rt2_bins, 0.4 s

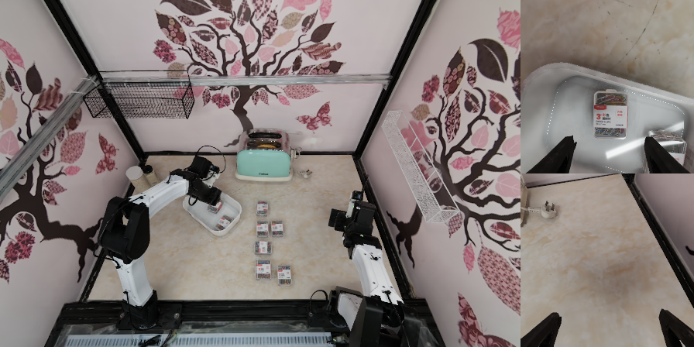R 299 -382 130, 73 -19 -66, -25 -97 0, 93. L 416 149 94, 34 -14 -93, -40 -92 -1, 63. Camera -129 -60 899, 64 0 -77, -1 -100 -1

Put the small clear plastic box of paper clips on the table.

0 128 128 128 128 128 128 0 130 127 109 128 127 128 84
